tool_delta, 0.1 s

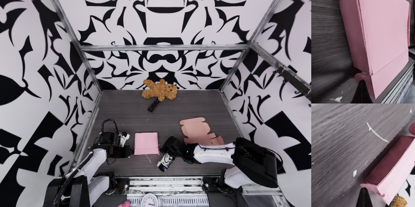R 40 773 233, -58 76 28, -69 -65 34, 0. L -142 767 221, 64 74 20, 76 -63 -13, 0. Camera 802, 0 78 62, 100 0 0

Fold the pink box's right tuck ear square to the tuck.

R503503504500501500500 L500503504500499500500
